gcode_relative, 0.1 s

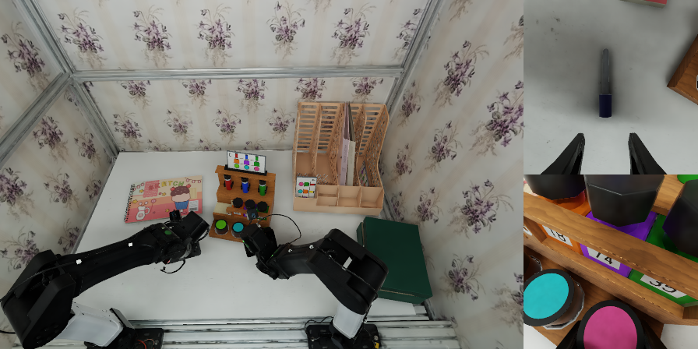R 317 -58 38, 77 20 -61, 29 -96 5, 44. L 253 166 59, 41 13 -91, 30 -95 0, 40. Camera -127 -76 873, 65 -1 -76, -2 -100 0

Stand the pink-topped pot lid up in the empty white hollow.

T1 G91 G1 X-0.2 Y-1.3 Z-0.9 A1.1 B-1.3 C-0.2 S0.0
T2 G91 G1 X0.0 Y0.0 Z0.0 A0.0 B0.0 C0.0 S39.5
